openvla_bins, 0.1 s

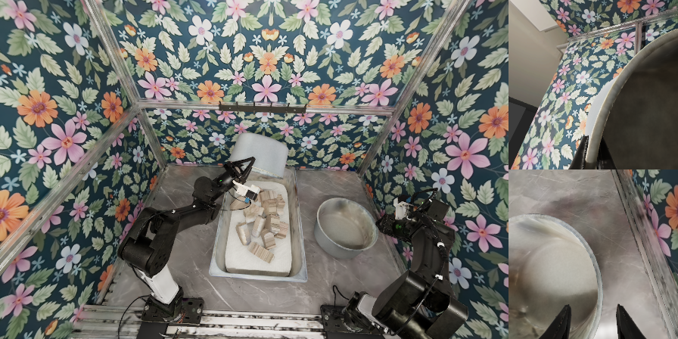R 488 210 752, 2 16 99, 94 34 -8, 39. L -9 -29 713, 78 -62 3, 20 31 93, 8. Camera 865, 1 -69 -72

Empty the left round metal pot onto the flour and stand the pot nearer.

128 128 128 128 128 128 109 119 125 127 118 131 118 0
